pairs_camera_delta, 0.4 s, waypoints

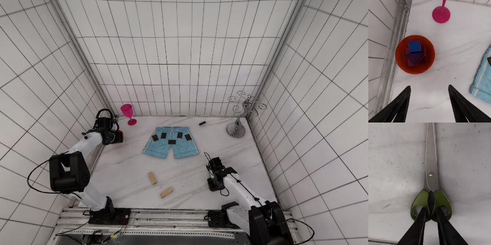R 180 370 828, -1 56 83, 97 -19 14, 20. L -446 114 938, -8 23 97, 98 -13 11, 68. Camera 880, -1 -67 -74

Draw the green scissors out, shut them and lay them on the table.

R: position x=-5 y=-5 z=+3 rotation rx=+1.0 ry=-1.0 rz=+1.1 grip=-20 | L: position x=-1 y=+0 z=+0 rotation rx=+0.2 ry=+0.0 rz=-0.2
